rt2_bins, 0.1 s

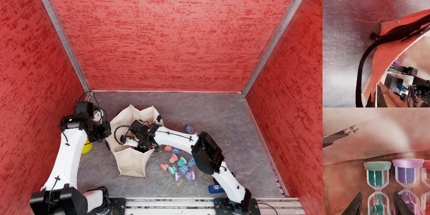R 258 170 49, 2 39 -92, 99 -16 -5, 47. L 278 294 206, 41 -24 -88, 20 -92 34, 2. Camera -120 58 888, 63 -2 -77, 0 -100 2

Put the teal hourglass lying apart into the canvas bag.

0 130 126 138 129 126 126 124 128 128 128 128 128 128 255
